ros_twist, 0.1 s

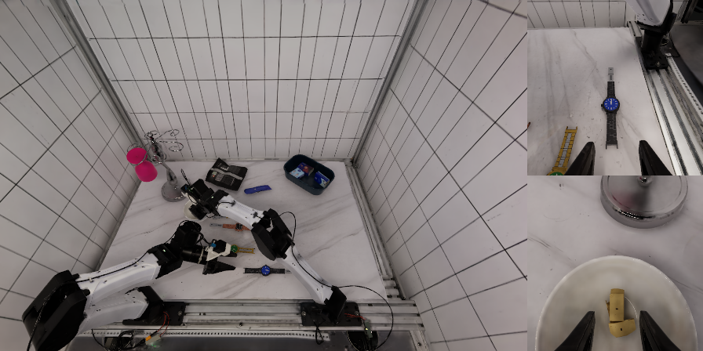R 391 220 61, 35 55 -76, 84 -55 -1, 39. L 138 35 116, -5 -91 -42, -100 5 1, 40. Camera -141 -83 891, 66 1 -75, 0 -100 -1

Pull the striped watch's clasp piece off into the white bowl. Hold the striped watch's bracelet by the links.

right_twist: {linear: {x: -0.003, y: -0.006, z: 0.048}, angular: {x: -0.01, y: 0.03, z: 0.00}}
right_gripper: {position: 0.040}
left_twist: {linear: {x: 0.000, y: 0.000, z: 0.000}, angular: {x: 0.00, y: 0.00, z: 0.00}}
left_gripper: {position: 0.040}
